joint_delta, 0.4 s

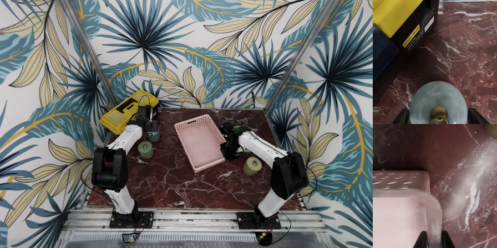R joints 23 99 75 -63 0 90, 292 -177 83, 1 1 -100, -92 -39 -2, 12. L joints -7 102 77 -25 -3 -4, 474 262 131, 63 -1 -78, -2 -100 -1, 62. Camera -97 59 880, 62 -1 -79, 0 -100 2

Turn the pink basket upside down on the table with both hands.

R479565584479493247488 L500500500500500500499
